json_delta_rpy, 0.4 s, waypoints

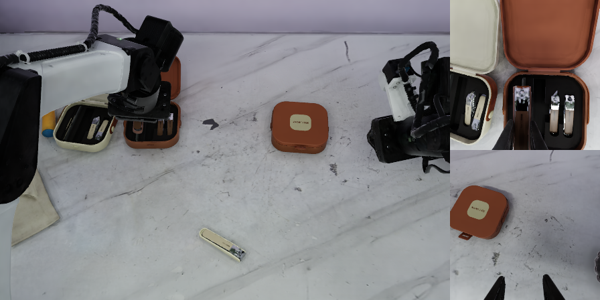R 368 -259 108, 61 16 -78, 25 -97 0, 38. L 461 169 61, 44 20 -88, 7 -98 -19, 17. Camera -119 -3 724, 59 1 -80, 1 -100 -1

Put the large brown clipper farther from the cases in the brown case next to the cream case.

{"right": {"position": {"x": 0.2, "y": 0.0, "z": 0.1}, "grip": 0.41}, "left": {"position": {"x": 13.2, "y": -13.5, "z": -12.4}, "rotation": {"roll": -1.8, "pitch": -2.0, "yaw": -3.8}, "grip": 0.11}}
